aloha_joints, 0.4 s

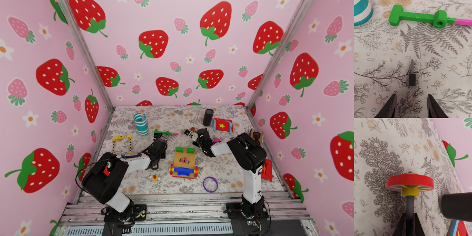R joints 31 117 54 31 18 -43, 456 -95 33, 84 14 -52, 51 -51 69, 10. L joints -33 90 37 3 -21 -25, 334 163 40, 69 -1 -73, 0 -100 2, 38. Camera -132 66 863, 67 -2 -74, -2 -100 1
[-0.575, 1.577, 0.649, 0.044, -0.367, -0.436, 0.40, 0.549, 2.044, 0.936, 0.534, 0.315, -0.755, 0.10]

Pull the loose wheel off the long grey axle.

[-0.575, 1.577, 0.649, 0.044, -0.367, -0.436, 0.40, 0.554, 2.028, 0.927, 0.516, 0.322, -0.750, 0.40]
